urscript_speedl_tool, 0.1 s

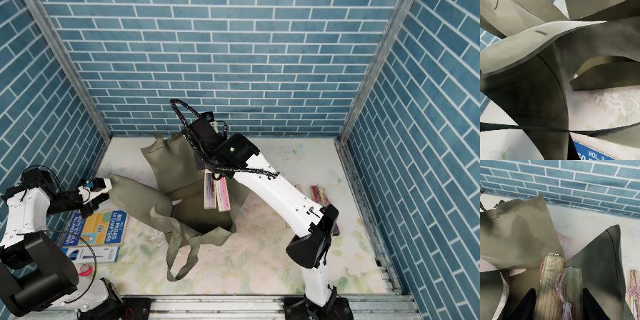R -76 557 493, -16 67 72, 98 -1 22, 44. L -394 679 421, 65 55 53, 40 35 -85, 3. Camera 880, 1 77 64, 100 -1 0

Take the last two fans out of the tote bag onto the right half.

speedl(in_tool([0.046, 0.130, -0.063, -0.02, 0.03, 0.08]), a=5) # right
rq_move(162) # right
speedl(in_tool([0.000, 0.000, 0.000, 0.00, 0.00, 0.00]), a=5) # left
rq_move(255) # left
